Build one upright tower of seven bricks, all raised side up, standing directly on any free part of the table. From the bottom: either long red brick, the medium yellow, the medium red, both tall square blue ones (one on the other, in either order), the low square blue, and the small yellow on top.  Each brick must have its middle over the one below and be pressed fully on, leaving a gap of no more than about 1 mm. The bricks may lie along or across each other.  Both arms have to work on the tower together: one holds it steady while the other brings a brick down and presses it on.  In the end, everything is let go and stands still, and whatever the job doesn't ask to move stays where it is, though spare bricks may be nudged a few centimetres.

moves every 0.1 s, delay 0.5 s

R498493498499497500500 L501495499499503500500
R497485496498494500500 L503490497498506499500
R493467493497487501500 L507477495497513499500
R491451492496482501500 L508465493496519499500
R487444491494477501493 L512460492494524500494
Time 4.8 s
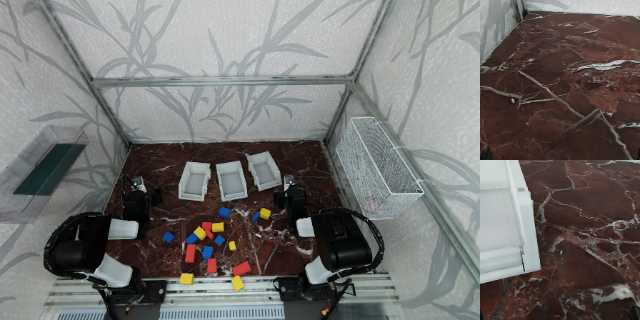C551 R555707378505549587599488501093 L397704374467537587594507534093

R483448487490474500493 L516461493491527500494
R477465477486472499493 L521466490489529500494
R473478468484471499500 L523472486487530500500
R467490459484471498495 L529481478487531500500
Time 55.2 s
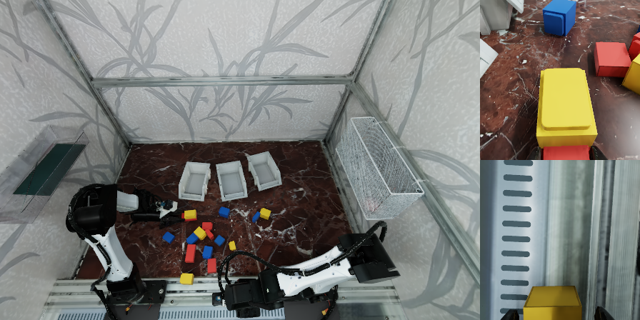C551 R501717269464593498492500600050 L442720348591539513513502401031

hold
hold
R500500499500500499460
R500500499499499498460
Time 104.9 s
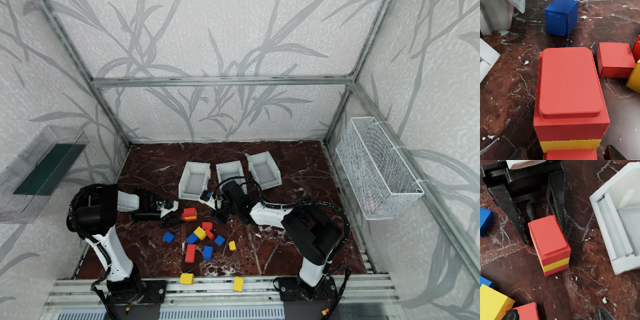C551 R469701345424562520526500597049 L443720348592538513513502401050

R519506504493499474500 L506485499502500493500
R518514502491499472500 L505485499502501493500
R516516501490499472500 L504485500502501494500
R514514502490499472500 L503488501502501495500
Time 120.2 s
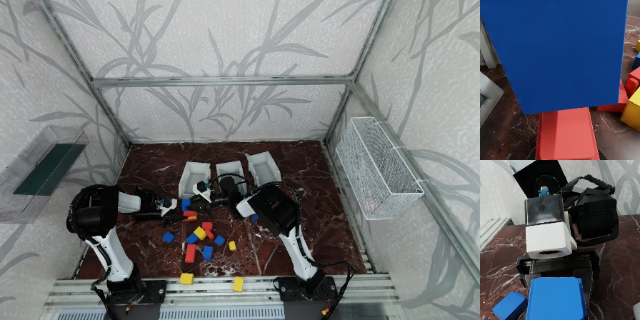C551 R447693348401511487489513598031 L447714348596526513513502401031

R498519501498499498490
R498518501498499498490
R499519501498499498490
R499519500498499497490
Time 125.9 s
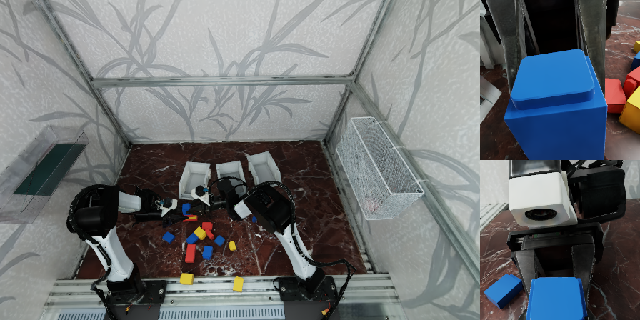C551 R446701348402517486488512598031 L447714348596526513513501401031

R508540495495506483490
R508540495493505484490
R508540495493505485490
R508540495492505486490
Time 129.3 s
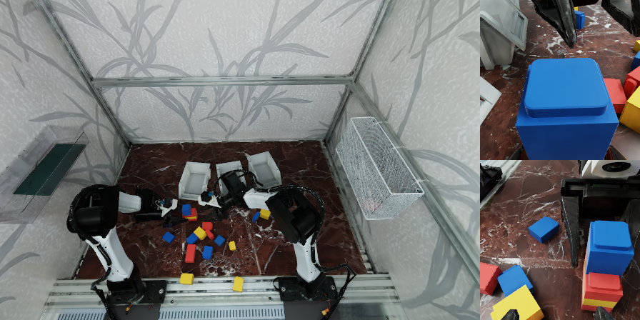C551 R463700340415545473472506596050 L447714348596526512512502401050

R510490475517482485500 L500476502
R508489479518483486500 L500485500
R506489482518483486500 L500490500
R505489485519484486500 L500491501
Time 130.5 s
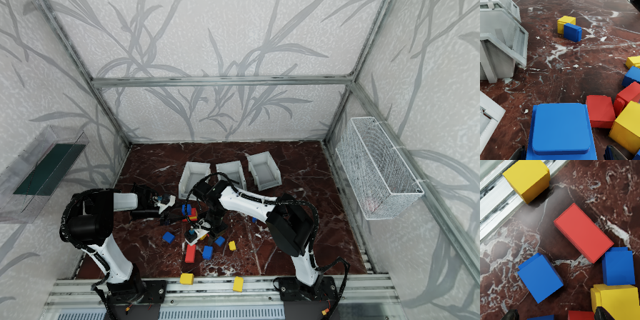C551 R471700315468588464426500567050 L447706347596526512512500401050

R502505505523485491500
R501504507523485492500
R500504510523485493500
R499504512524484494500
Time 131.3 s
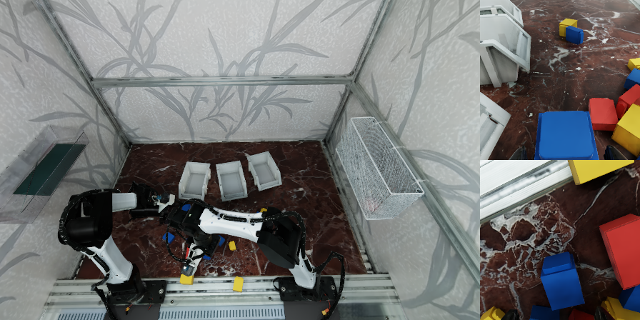C551 R472705307498600494407500537050 L447705348596526513512502401050

R497502515512494501500
R495500514509496502500
R496501512507497502500
R497501510506498502500
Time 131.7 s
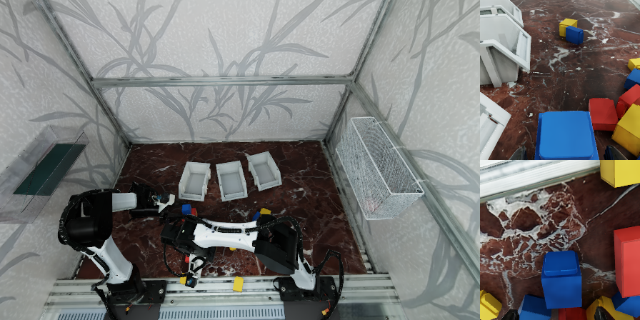C551 R473708307504599514402501521050 L447705348596526513512502401050

R497502508505499502500
R497500507504499502500
R497498507503500502500
R497497507503500502500
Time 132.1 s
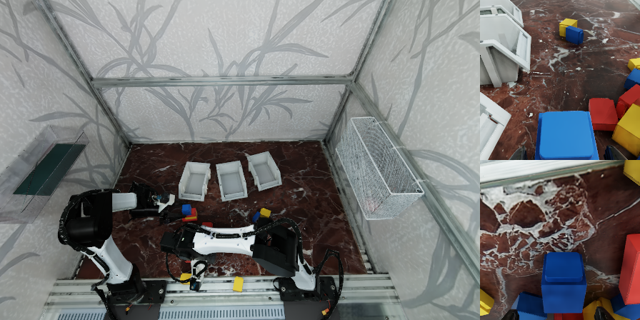C551 R473710308504597523401501514050 L447705348596526513513502401050

R498497507503500502500
R498497507503500501500
R499497507
R499496506
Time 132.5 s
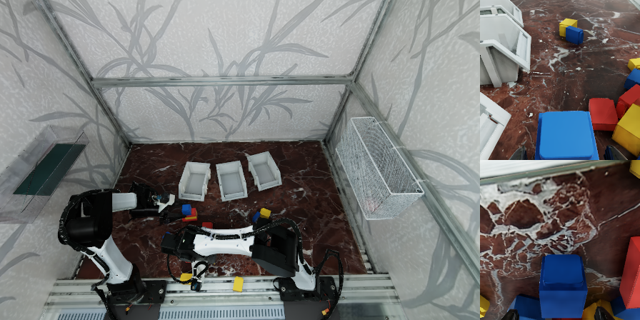C551 R473712309503597525401500513050 L447705348596526513513502401050

R498496505
R498497504
R498497503
R498497502
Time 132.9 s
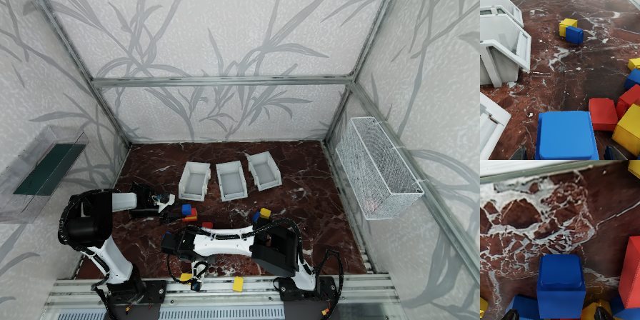C551 R473712309503597525401500513050 L447705348596526513513502401050

R498497501
R498497500
R498497500
R498498500
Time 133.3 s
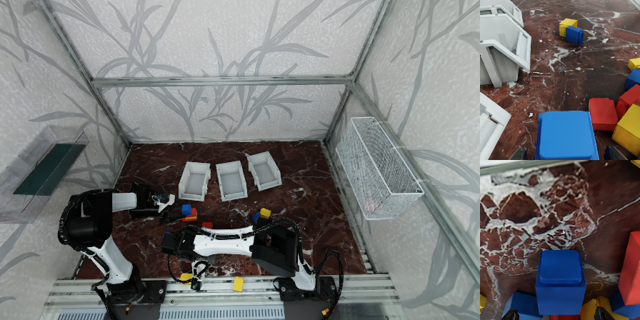C551 R473712310503596527401500512050 L447705348596526513513502401050

R498498500
R499498500
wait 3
R500502501500500501495
R500505502501501500495 L501500500
R500505502
R502508502 L501500500500500500460
R503511501 L501500500500500500460
R503514501 L501500499500500500467
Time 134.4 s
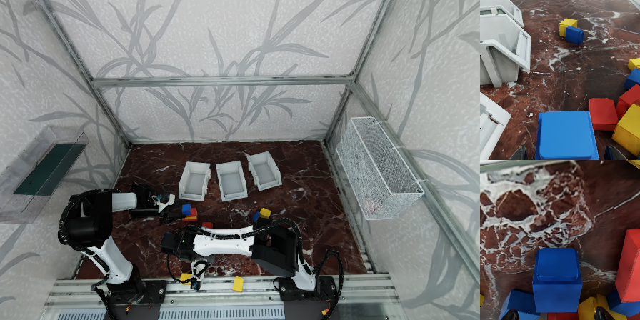C551 R472711310502596527401499512049 L447705348596526513513502401050

R505516501 L501500499500500500470
R507519500500501497500 L500500499500500500470
R507520500500501496500 L500500499500500500470
R507521500500501496500
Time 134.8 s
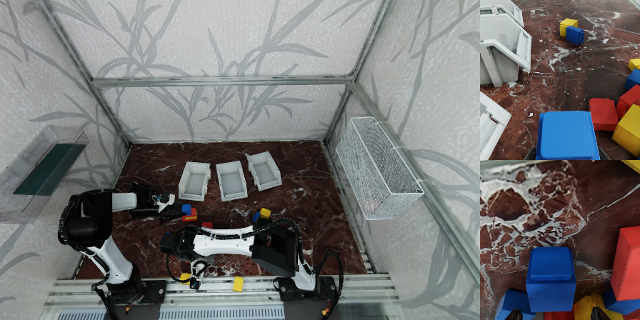C551 R471711310501596528401497512045 L447704348596526513513502401032

R507522500500501496500
R508521500500501496500
R508518500499501496500
R508517500499501496500
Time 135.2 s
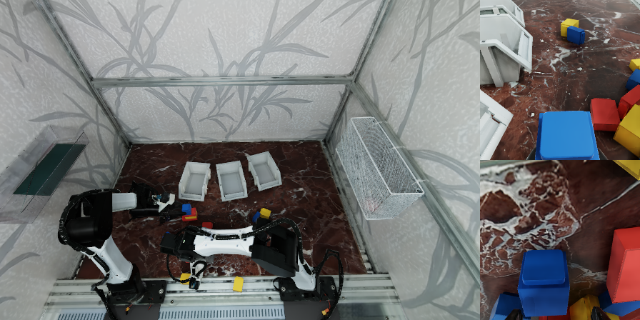C551 R470713310499596528401495512045 L447704348596526513513502401031

R508517500499501496500
R508517500499501496500
R508517500499501496500
R508517499499501496500
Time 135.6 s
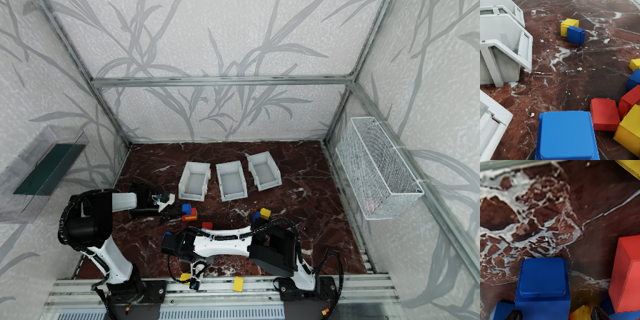C551 R470714310499596529401496512045 L447704348596526513513502401031

R508517499499501496500
R509517499499501496500
R508514499499501496512
R508511499499500496512
R507508499499500497507
R508507498499500496500
R510505498499500495500
R512502497499500495500
R512502497499500494500
R510503497499500496500
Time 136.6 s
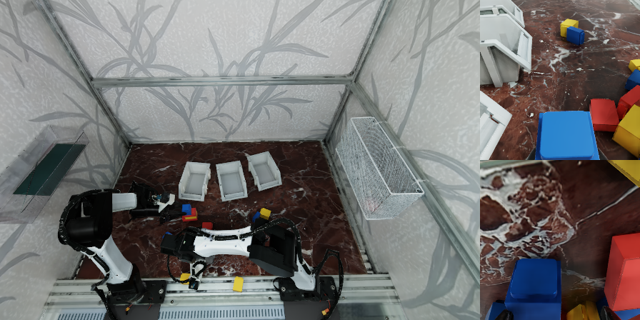C551 R469714311498596529401494512056 L447704348596526513513502401031

R507503497499500497500
R506506498
R506509498
R506511498
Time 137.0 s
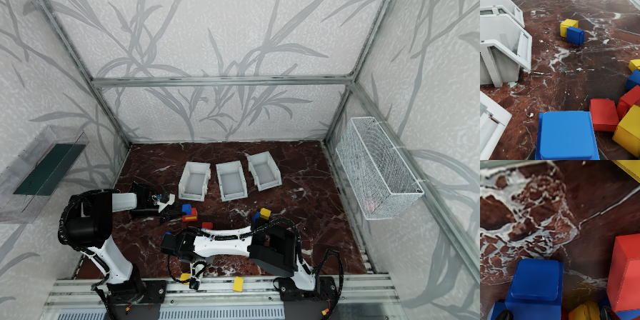C551 R470714311499596529401495512057 L447704348596526513513502401031

R505513498
R504514498
R504513498
R504511498
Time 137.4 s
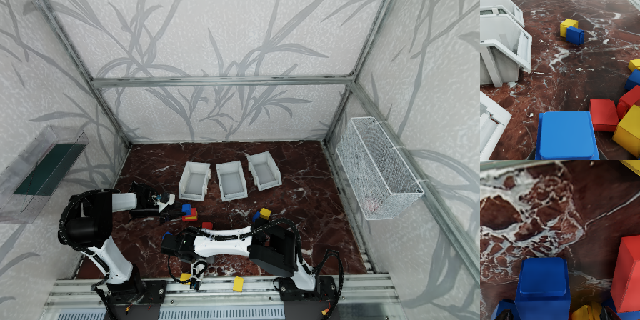C551 R471714310500596529401496512057 L447704348596526513513502401031

R504508498
R504507498
R505507498
R505507498
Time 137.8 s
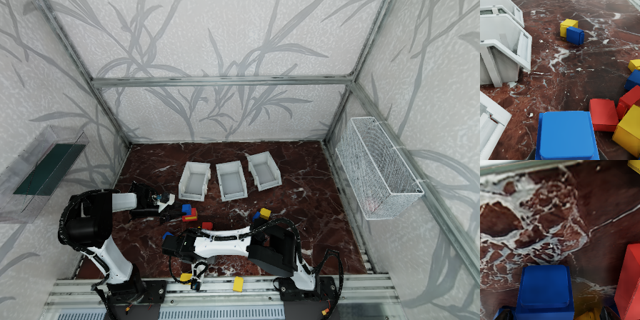C551 R471716310500596529401496512057 L447704348596526513513501401031

R505506498
R503504498
R502501499
hold
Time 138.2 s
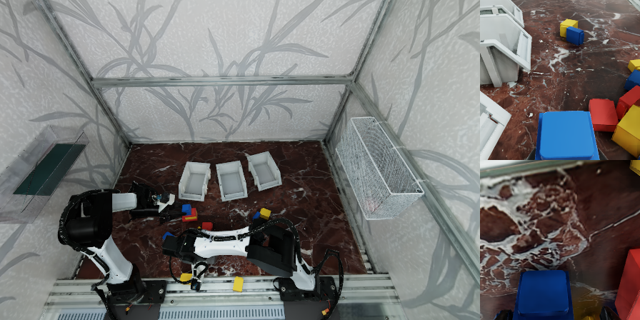C551 R471717310500596529401496512057 L447704348596526513513501401031

hold
R502500499499500500460
R502500499499500500460
R502499499500500500462
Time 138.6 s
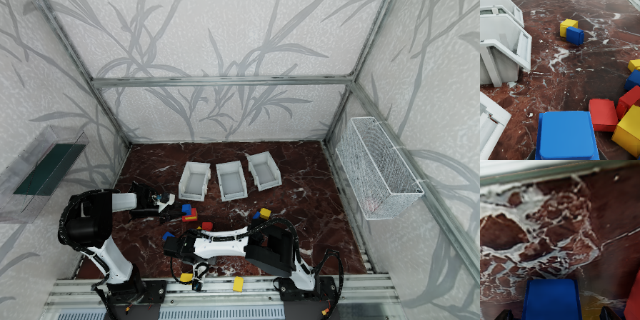C551 R472719310501596528401498512057 L447704348596526513513501401031

R501499500500500501470
R501499500500500501470
R501499500500500501470
R500492500499500500490
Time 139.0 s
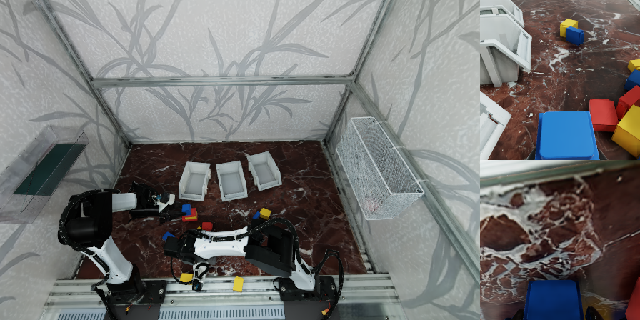C551 R472719310502596528401498512034 L447704348596526513513501401031

R499485500
R499476504495504501490
R496467507491507502490
R493465513486512505490
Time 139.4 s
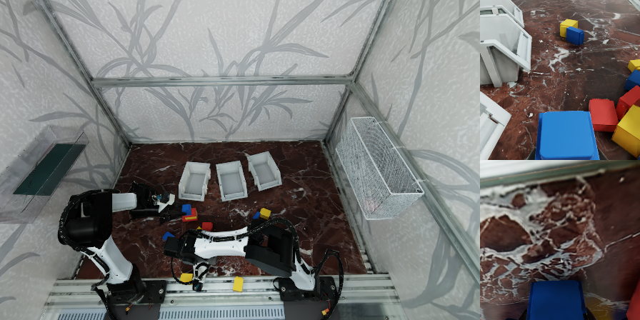C551 R472719310502596528401498512031 L447704348596526513513501401031

R494468514482514506490
R497475512479515506490
R498480509477515506490
R496483507476514507490
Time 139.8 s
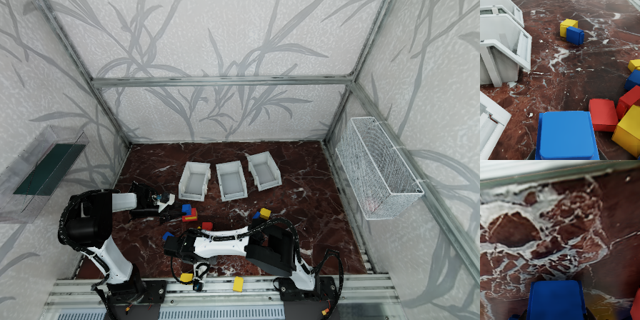C551 R473717310503597526401500513031 L447704348596526513513501401031

R494483506476514508490
R492481505476515510490
R491479505477515511490
R490478505477515513490
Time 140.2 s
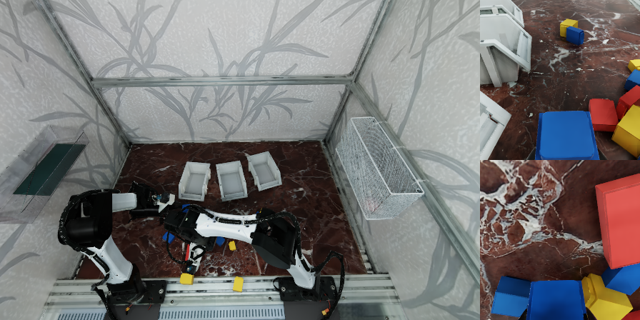C551 R471708317499599511404496528031 L447704348596526513513501401031

R489478506477515514490
R488477507478515515490
R487477508478515516490
R485475509479515518490
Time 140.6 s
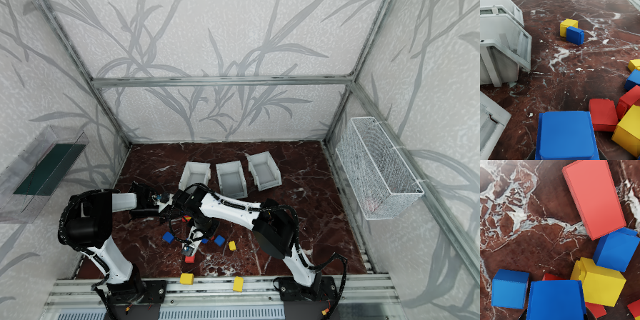C551 R470703322492599491410496544031 L447704348596526513513501401031

R484474509479515519490
R482473511481515521490
R482472512482515522490
R483472512483515523490
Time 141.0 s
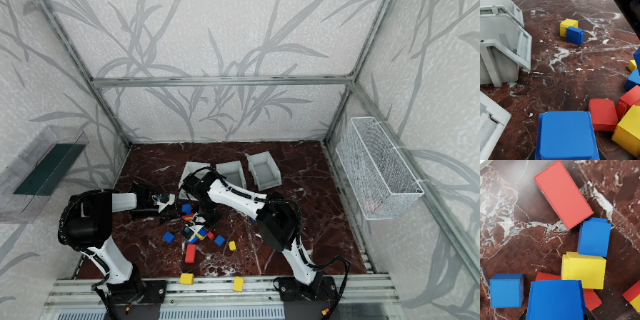C551 R469699326478594475419497558031 L447704348596526513513501401031

R483468512484516524490
R483462514486516526490
R482454516488516528490
R481451518490515530490
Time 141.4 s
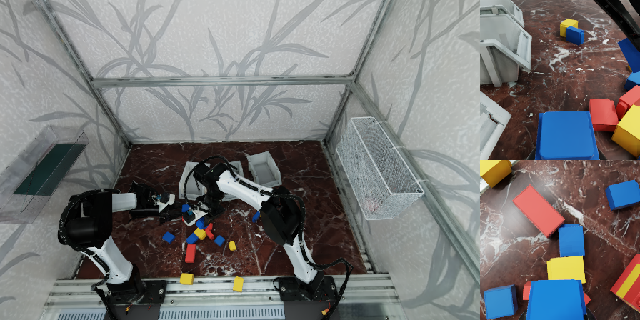C551 R467694330461585464430498571031 L447704348596526513513501401031

R481451519491515531490
R481451520492514531490
R482450521494514532490
R482447522496514533490
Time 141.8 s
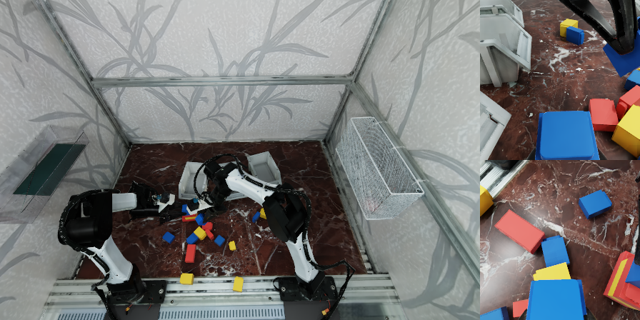C551 R466693334443572460444502583031 L447704348596526513513501401031

R483444523498514533490
R483441525500513534490
R484438526502513534490
R487440523504511531490
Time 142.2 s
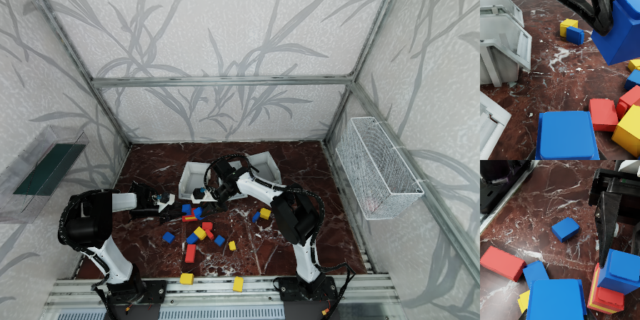C551 R463689338424555465460503592031 L447704348596526513513501401031

R488444520505510528490
R487459514504507520490
R485478510502505512490
R483495505499503506490
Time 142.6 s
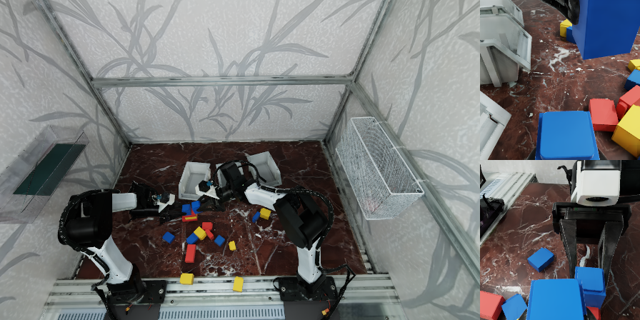C551 R460685343409535477477506597030 L447704348596526513513501401031

R483503503498502502490
R485499501
R486495503501501503490
R487493504501501503490
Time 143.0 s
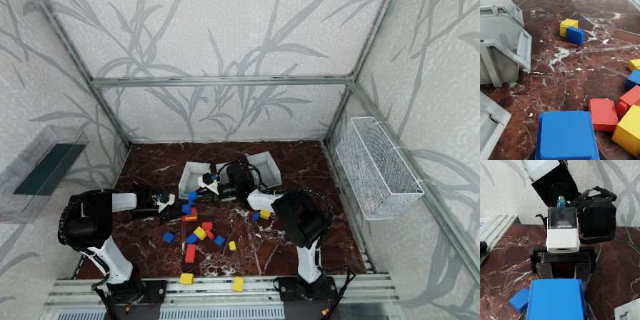C551 R457676348402516486487504599030 L447704348596526513513501401031

R487493504501501503490
R487491504502501503490
R487489505502500503490
R487489505502500503490
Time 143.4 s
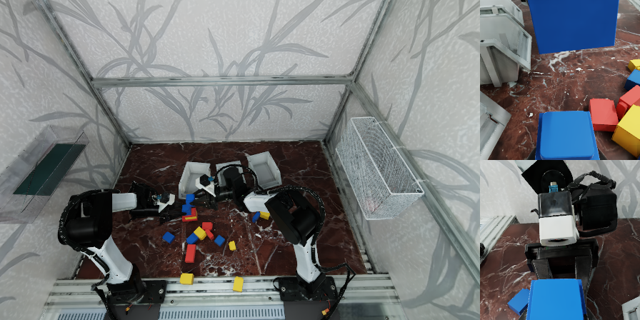C551 R454682348402518487489510599030 L447704348596526513513501401031

R487490505502500503490
R487492504502500503490
R489489504503500503490
R490486505504500504490
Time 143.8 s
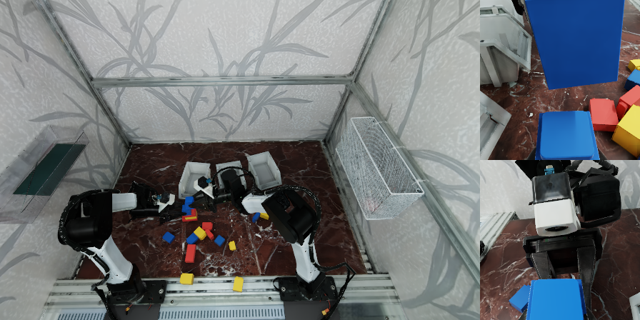C551 R452685347403520487490515598030 L447704348596526513513501401031

R491483506504500505490
R491481506505500505490
R492482506505500505490
R492482505505500505490
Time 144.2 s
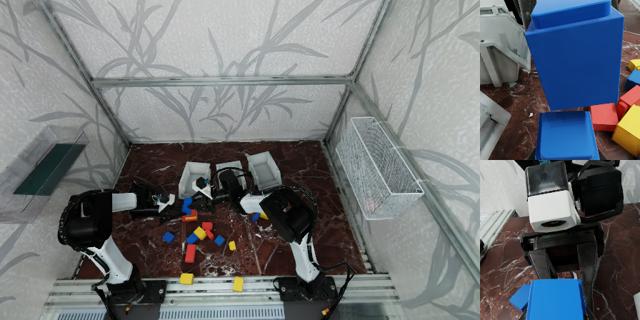C551 R451687347403522486490518598030 L447704348596526513513501401031

R493485504505500505490
R495489502503500504490
R497494501502500503490
R499497501
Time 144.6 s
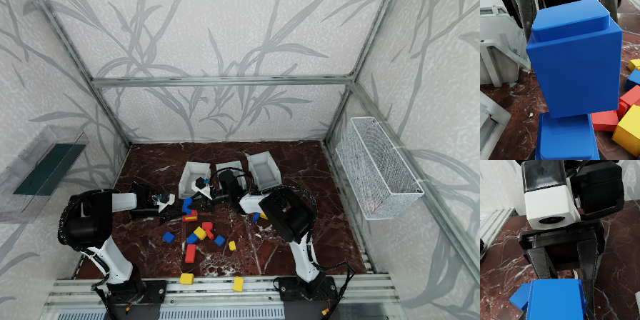C551 R451688347403522486490518598030 L447704348596526513513501401031

R500498501
hold
hold
hold
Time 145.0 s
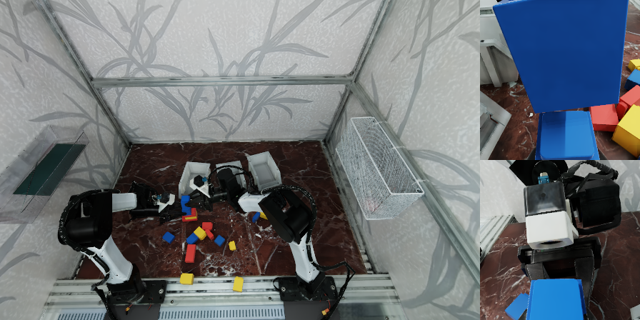C551 R449684348403519487489515598030 L447704348596526513513501401031

hold
R499505501
R497510502499500498490
R495513502
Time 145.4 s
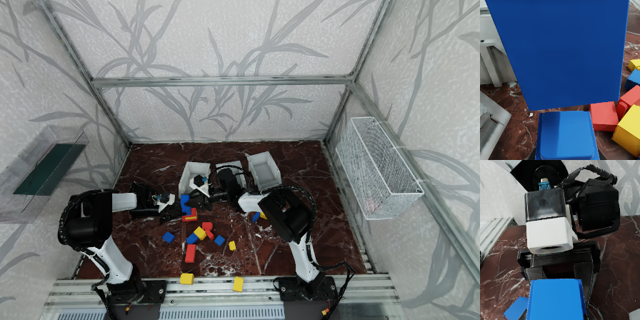C551 R448684348402518487489514598030 L447704348596526513513501401031

R495513502498499498490
R496511501
R497509500
R499507499499499498490
R499505498
R499504498
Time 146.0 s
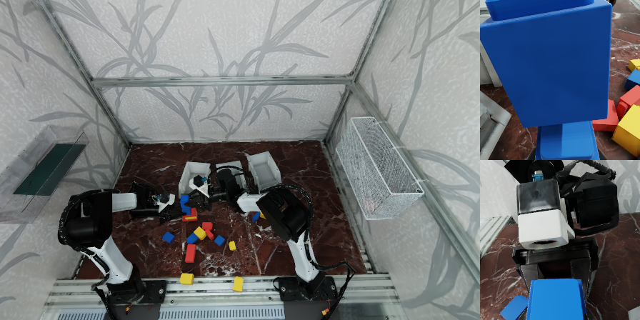C551 R448686349403518487490515598030 L447704348596526513513501401031

R500506498
R500507498
R500507498498499498490
R500507498
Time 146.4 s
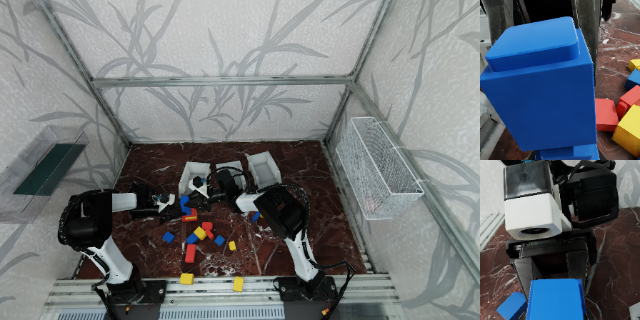C551 R447688349403519487490516598030 L447704348596526513513501401031

R500506498
R500506498
R500505498
R500505498
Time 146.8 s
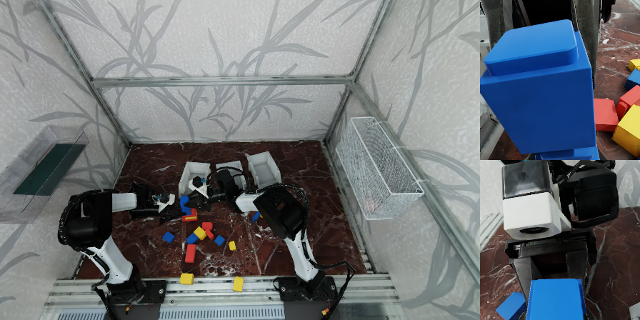C551 R447689350403520487490516598030 L447704348596526513513501401031

R500504498
R500504498
R500503498
R500503498
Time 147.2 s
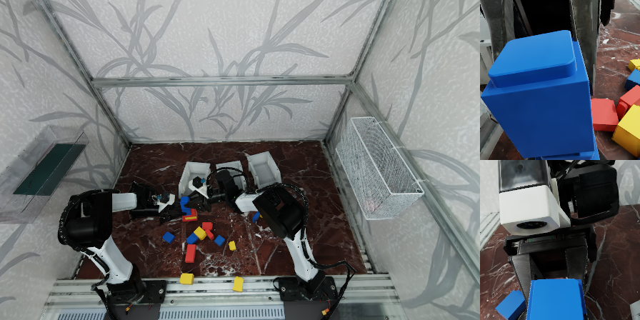C551 R447690350403520486490517598031 L447704348596526513513501401031

R500502498
R500502498
R500502498
R500501498
R500501498
R500501498
R500501498
R501501499
R501501499
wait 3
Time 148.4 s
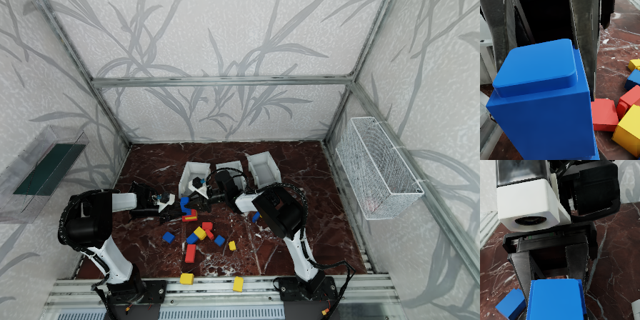C551 R447691349403520486489517598031 L447704348596526513513501401031

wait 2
R502506498498500498490
R503511495496500497490
R503515493495500496490
R504518492494499495490
R504518490494499495490
R504518489493498495490
R505520484492497495490
R505521479491495495490
R504519480492496495490
R503517481492496496490
R502516481492495496490
R501515480493495496490
R501515480493495496490
R501515481493495496490
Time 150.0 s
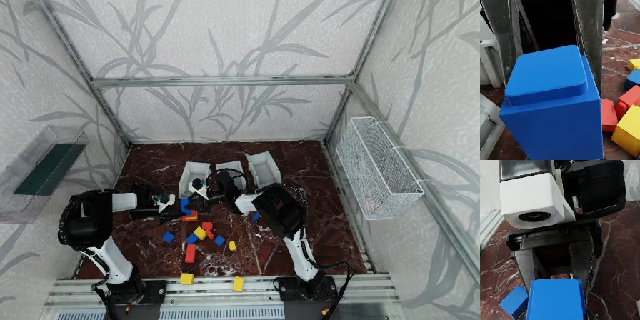C551 R447691348403521485488518598031 L447705348596526512512502401031

R501515480493495496490
R501515481493495496490
R501517485495497493490
R500518489498499490490
R501521489500499488490
R502524490502500486490
R504529491503501487490
R506532493505502488490
R507535495504503489490
